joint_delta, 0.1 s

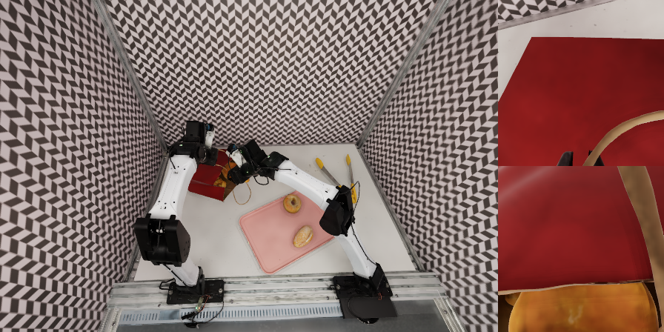R joints 47 134 133 -45 -6 5, 407 160 185, 38 56 -73, 73 -67 -14, 68. L joints -6 94 95 -51 2 9, 438 259 263, 63 -9 -77, -23 -97 -8, 8. Camera -112 116 881, 62 -2 -78, -3 -100 0

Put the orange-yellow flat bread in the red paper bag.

R499519513523506500496 L500500500500500500499
